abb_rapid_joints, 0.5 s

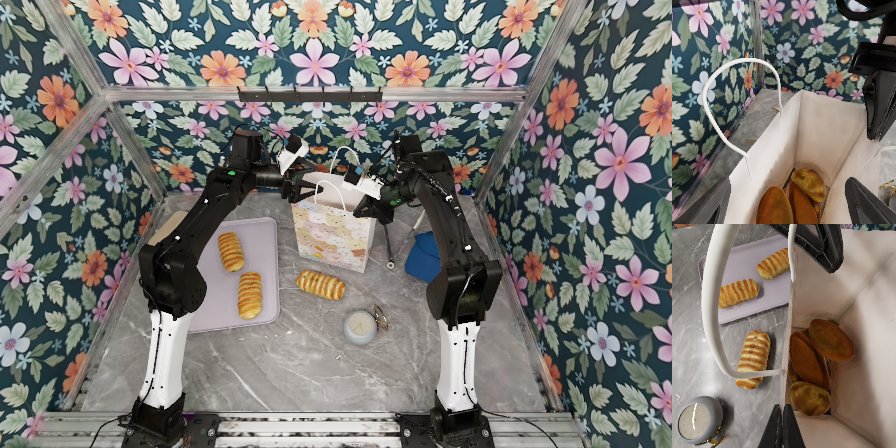R joints 11 123 136 -83 -41 -61, 434 -115 267, 12 69 -72, 98 -20 -2, 2. L joints -17 134 133 -28 58 22, 525 -6 296, 19 -95 -26, -98 -21 4, 81. Camera -105 -61 893, 63 0 -78, 0 -100 0
T_ROB_R: MoveAbsJ [10.6,123.2,135.8,-82.8,-40.8,-60.8], vmax, fine, tool0;
T_ROB_R: g_MoveTo 1.8;
T_ROB_L: MoveAbsJ [-16.5,133.7,133.3,-27.6,58.4,22.0], vmax, fine, tool0;
T_ROB_L: g_MoveTo 80.9;

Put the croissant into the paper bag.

T_ROB_R: g_MoveTo 0.0;
T_ROB_L: MoveAbsJ [-5.7,124.4,127.9,-50.1,50.6,18.3], vmax, fine, tool0;
T_ROB_L: g_MoveTo 80.6;
